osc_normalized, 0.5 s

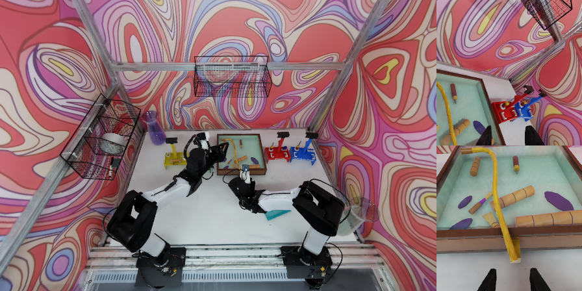R 340 -61 70, 88 -3 -47, -5 -100 -2, 30. L 398 33 260, 78 -62 -6, -40 -58 71, 27. Camera -122 58 885, 64 0 -77, -1 -100 -1

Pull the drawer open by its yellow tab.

[0.011, 0.003, -0.036, -0.011, 0.011, 0.023, 0.34, 0.000, 0.000, 0.000, 0.000, 0.000, 0.000, 0.41]
